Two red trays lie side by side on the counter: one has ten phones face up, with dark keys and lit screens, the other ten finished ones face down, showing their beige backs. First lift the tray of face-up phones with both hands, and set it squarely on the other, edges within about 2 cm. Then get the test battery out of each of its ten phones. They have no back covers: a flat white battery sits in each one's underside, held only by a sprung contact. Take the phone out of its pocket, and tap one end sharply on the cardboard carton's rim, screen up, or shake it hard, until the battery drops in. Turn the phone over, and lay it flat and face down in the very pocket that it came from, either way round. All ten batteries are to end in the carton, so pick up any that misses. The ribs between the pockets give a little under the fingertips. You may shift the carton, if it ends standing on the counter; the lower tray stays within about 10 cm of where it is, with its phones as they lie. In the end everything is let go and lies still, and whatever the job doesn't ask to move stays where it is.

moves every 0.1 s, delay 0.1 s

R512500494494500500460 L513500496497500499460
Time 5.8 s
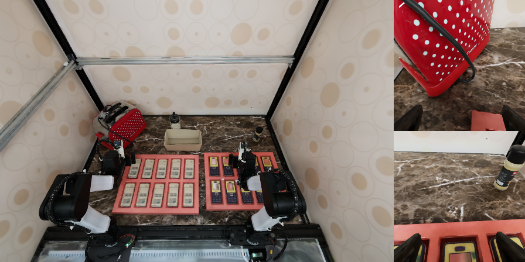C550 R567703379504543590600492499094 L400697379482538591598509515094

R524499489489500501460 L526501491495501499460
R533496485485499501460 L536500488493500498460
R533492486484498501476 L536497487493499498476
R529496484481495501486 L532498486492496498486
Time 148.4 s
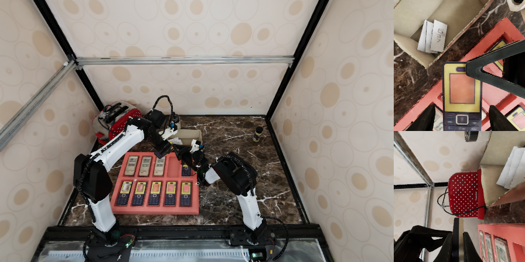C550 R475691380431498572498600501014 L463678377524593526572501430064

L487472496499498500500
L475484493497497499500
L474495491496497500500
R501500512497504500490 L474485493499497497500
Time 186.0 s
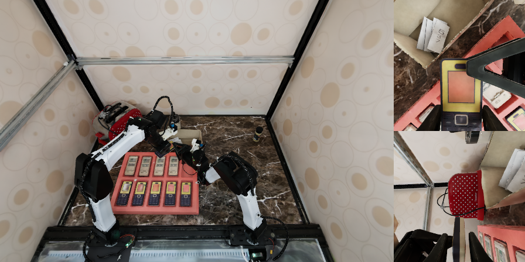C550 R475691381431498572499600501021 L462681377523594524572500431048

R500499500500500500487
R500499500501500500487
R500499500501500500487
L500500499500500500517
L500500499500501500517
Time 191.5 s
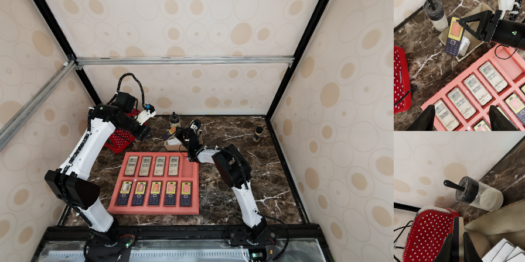C550 R479691412456517588548587507014 L444652379532586540578500438064

R505510499469515556490
R504508498485507524490
R503508498504498487490
R503508498519490456490
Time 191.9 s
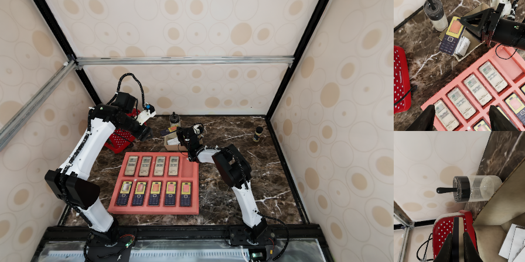C550 R479693411458519589517598487014 L444652379532586540578500438064

R502507498528486439490
R502507498511494472490
R502507498493503509490
R504511498477511538490
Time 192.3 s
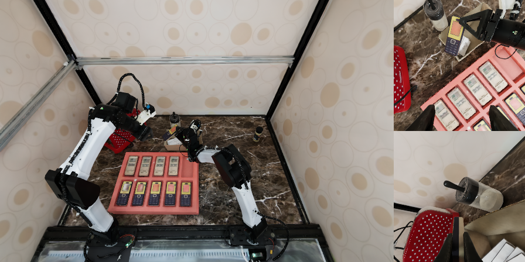C550 R479691412456517588548587507014 L444652379532586540578500438064

R504510498469515556490
R504508498486507524490
R503508498504498487490
R503508498519490455490
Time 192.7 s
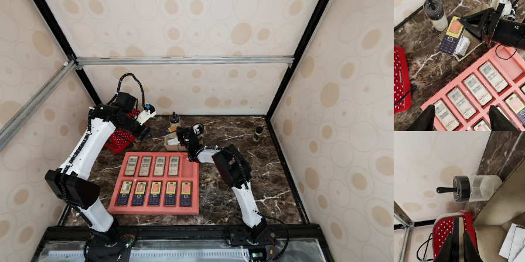C550 R479693411458519589517598487014 L444652379532586540578500438064

R503508498527486439490
R503508498511494472490
R503507498493503509490
R505511498477511538490
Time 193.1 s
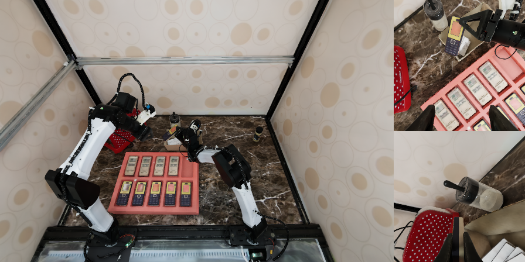C550 R479691412456517588548587507014 L444652379532586540578500438064

R504510498469515556490
R504508498485507524490
R503508498504498487490
R503508498519490456490
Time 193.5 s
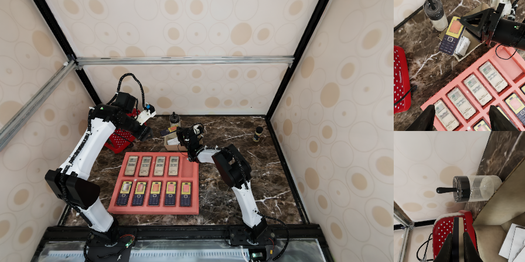C550 R479693411459519589517598487014 L444652379532586540578500438064

R503507498528485439490
R503507498511493472490
R503507498493503509490
R504511498477511538490
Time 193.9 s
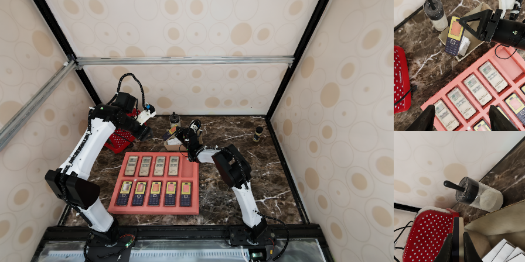C550 R479691412456517588548587507014 L444652379532586540578500438064

R504510498469515556490
R503508498475512545490
R503508498483508528490
R503508498491504514490
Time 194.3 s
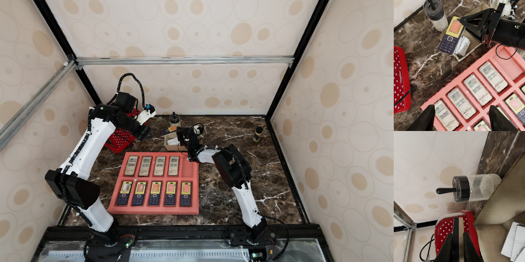C550 R478693411459520589509598482014 L444652379532586540578500438064

R503507498494502506490
R503507498496502503490
R503507498497501501490
R502506498
